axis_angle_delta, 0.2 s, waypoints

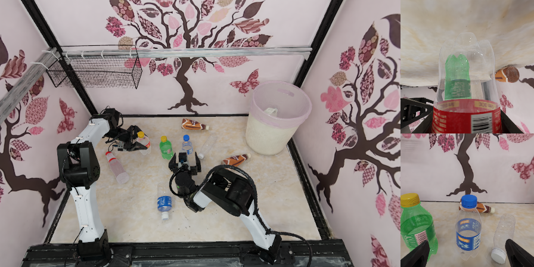R 378 5 127, 100 1 -1, 1 -100 3, 89. L 466 209 119, 12 -72 -68, 99 10 7, 59. Camera -115 -58 887, 63 -1 -77, -2 -100 -1

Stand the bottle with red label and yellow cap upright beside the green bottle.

right position: 0.0 0.0 0.0; rotation: 0.71 0.70 -0.11 0.3; gripper: 8.9
left position: -0.5 -0.5 -3.2; rotation: -0.63 0.77 0.07 5.2; gripper: 4.5
